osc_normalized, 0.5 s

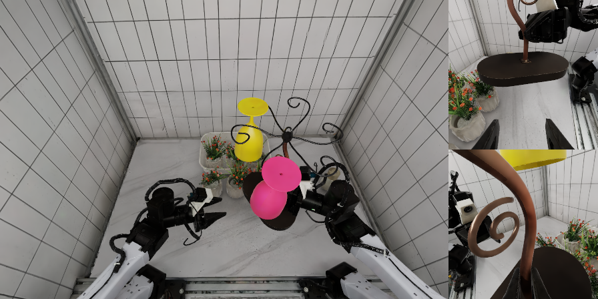R 228 -90 310, 42 91 -4, 89 -42 -19, 10. L 189 76 262, 28 -94 -19, -96 -28 0, 45. Camera -129 53 905, 66 1 -75, 0 -100 -2

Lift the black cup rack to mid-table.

[-0.098, 0.293, -0.073, 0.003, -0.001, 0.161, 1.00, -0.004, 0.004, 0.003, -0.001, -0.003, 0.016, 0.06]
